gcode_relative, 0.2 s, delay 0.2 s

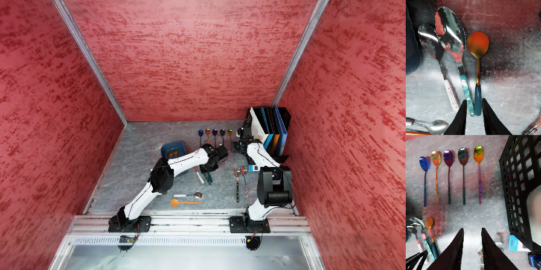R 398 -271 126, 48 11 -87, 0 -99 -13, 29. L 290 -91 53, 16 6 -99, 32 -95 -1, 23. Camera -131 -58 901, 64 -1 -77, 0 -100 1

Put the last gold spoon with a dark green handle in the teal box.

T1 G91 G1 X-0.4 Y0.0 Z-0.3 A0.0 B0.1 C0.0 S29.1
T2 G91 G1 X-0.1 Y-0.2 Z1.5 A0.0 B0.0 C0.0 S21.9
